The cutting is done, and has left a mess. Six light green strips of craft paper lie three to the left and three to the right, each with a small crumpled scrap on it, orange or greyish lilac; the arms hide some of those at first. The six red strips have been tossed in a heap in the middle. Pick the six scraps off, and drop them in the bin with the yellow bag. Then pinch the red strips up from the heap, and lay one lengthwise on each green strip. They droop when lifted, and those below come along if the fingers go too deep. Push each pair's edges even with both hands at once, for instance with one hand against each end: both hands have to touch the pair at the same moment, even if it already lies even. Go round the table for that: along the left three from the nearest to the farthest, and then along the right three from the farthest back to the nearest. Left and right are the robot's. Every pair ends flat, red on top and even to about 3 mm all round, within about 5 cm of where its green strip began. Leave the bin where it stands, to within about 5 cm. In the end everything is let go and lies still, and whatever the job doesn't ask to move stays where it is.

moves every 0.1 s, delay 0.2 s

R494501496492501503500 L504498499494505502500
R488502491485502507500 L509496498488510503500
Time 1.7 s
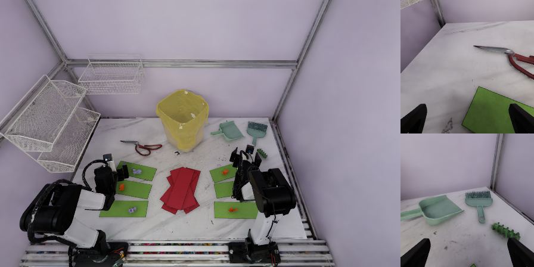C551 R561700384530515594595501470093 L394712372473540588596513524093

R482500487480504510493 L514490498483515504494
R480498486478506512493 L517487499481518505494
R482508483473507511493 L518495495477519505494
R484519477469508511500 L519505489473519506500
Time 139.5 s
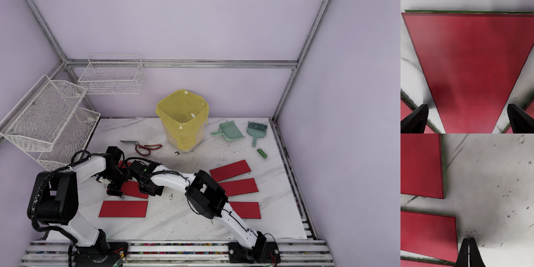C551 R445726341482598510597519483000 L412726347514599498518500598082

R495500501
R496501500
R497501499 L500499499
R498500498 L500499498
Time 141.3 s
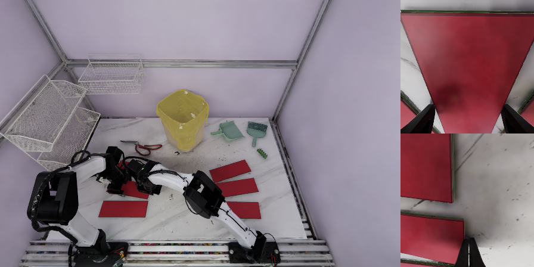C551 R443726342484598510597518483000 L412726346514599498518500598074

R503496498 L500499500
R509491497 L500498500
R511483497 L500498500500500500516
R513476496 L500498500500500500516
R513468496 L500497501501499500509
R514461496 L500495501
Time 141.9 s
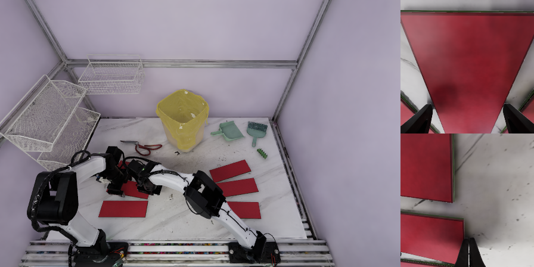C551 R443726342483598510597519483000 L412726347514599498518500598089

R514461503500501500500 L500487505505499499500
R512462511501502502500 L500478508509499499500
R512467520502502503500 L501469508508499499500
R513472526502502503500 L501464506505499499500
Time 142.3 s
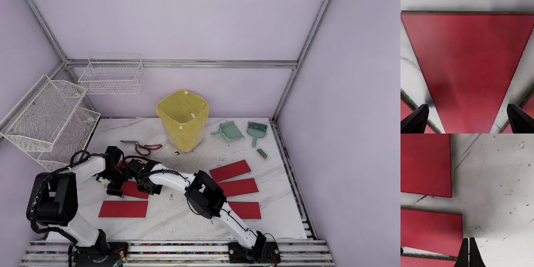C551 R443723341483598510597519483000 L412725347514599500518497598089

R514474531502502503500 L501475515499501500500
R512477531503502502500 L502486526497502500500
R512482527 L503496533496502500500
R512489524501500500500 L503503532494502500500
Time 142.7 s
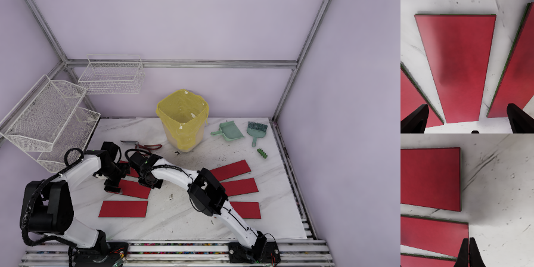C551 R444718350479597514595524480000 L412715352514599506518492598089

R514498522 L504502532495502500500
R516505521499500497500 L504500534496502500500
R516506520499501498500 L505502532496503500500
R515504517 L504505527495503500500
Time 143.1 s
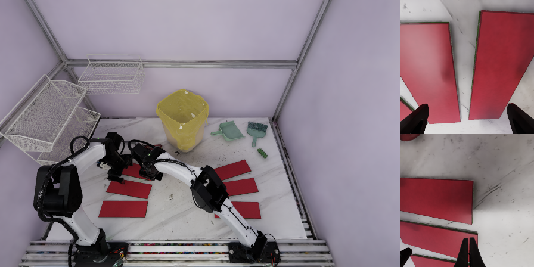C551 R443716357475595518594528480000 L413716362514599502520495598089

R511501515500500499500 L504506521495503500500
R509499510 L503504511495502500500
R509504506 L503507504497501500500
R509506503 L503510500
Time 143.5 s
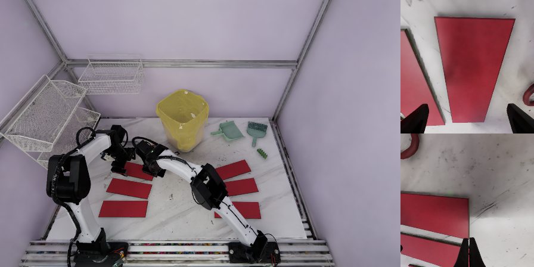C551 R445718362476595518593528478000 L414717371514599499522498597089

R510509503 L503513500
R512513501499499497500 L503515500
R513515500498499497500 L502516501
R513515500498499497500 L502517501
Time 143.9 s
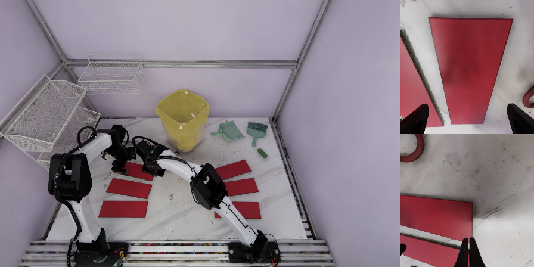C551 R444718363474595520593530479000 L414718371514599499522498597089

R512513501498499497500 L502517501
R512510501498499497500 L502514501
R512508501498499497500 L502511502
R513507500498499497500 L502508502
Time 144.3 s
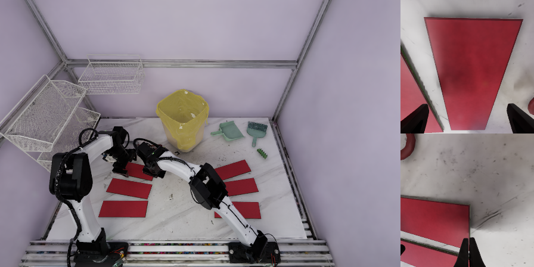C551 R444721363474594520593530479000 L414721371514599498522499597089

R514507499498500496500 L502508501
R515507499497500496500 L502508500
R514505499497500496500 L502508500
R513503500498500497500 L502506500
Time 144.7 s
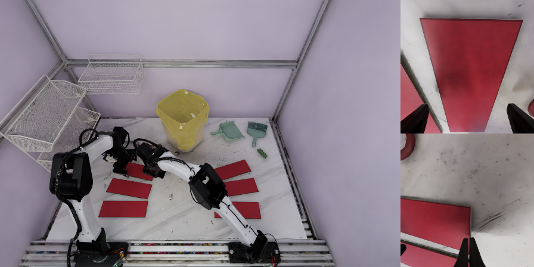C551 R444722363474594520593530479000 L414722371514599499522498597089

R510502499498499497500 L502503500
R506500497
R501496498
R499495499
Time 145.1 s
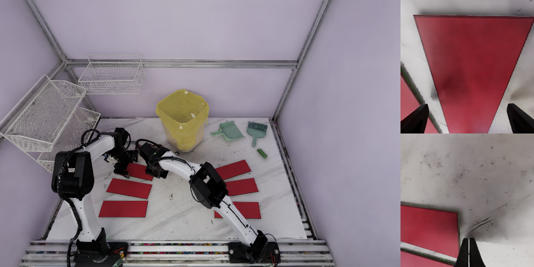C551 R447724363477596518594527478000 L414724371514599497523500597089

R498494500
R497494500
R497494501
R497494502
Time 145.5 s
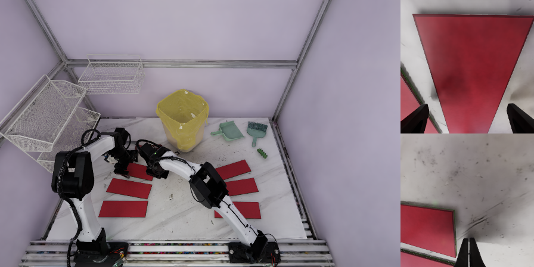C551 R448725363478596517594525479000 L414724371514599497523500597089

R498494503
R498494502
R497495502
R498495501
R498496501
R500498501
R500498501
R500498500
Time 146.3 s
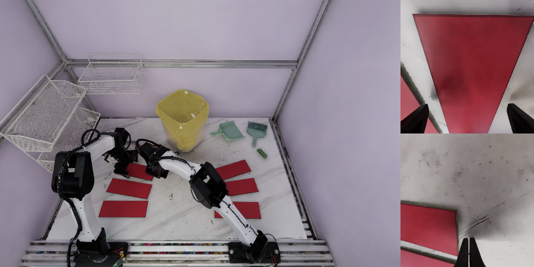C551 R447724363477596517594526479000 L414724371514599497523500597089

R499498500
R499498500
R500498501
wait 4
R499501500 L500503500
R498504501 L501506500
R498507501 L501509500
R498509501 L501510499
R499509501 L501510498
R500509500 L501510496
R501510499 L501510494
R501510499 L500509494
